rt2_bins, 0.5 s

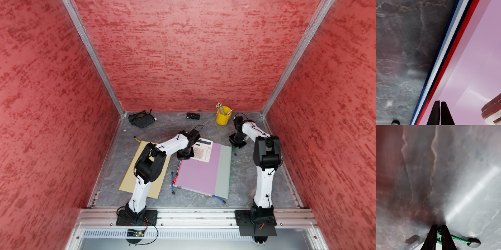R 419 -275 14, -1 3 -100, -85 -53 0, 4. L 323 66 32, 3 7 -100, 12 -99 -6, 0. Camera -110 50 921, 62 -1 -78, 0 -100 1

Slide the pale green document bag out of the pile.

0 128 127 127 128 128 128 255 128 128 128 128 128 128 255
